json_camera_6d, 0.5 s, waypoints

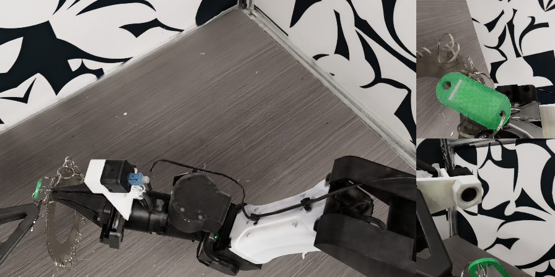R -194 75 565, -97 -21 -10, 13 -85 51, 3. L -235 101 547, 68 -46 57, 40 -42 -81, 17. Camera 753, 0 -50 -86
{"right": {"position": [-0.194, 0.075, 0.565], "rotation": [0.188, -0.483, -0.855, 0.129, -0.851, 0.509], "gripper": 0.003}, "left": {"position": [-0.235, 0.101, 0.547], "rotation": [-0.617, -0.781, 0.096, 0.403, -0.419, -0.814], "gripper": 0.017}}

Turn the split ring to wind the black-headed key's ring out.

{"right": {"position": [-0.194, 0.073, 0.560], "rotation": [0.201, -0.477, -0.855, 0.133, -0.852, 0.506], "gripper": 0.000}, "left": {"position": [-0.233, 0.102, 0.547], "rotation": [-0.612, -0.782, 0.116, 0.391, -0.427, -0.815], "gripper": 0.009}}
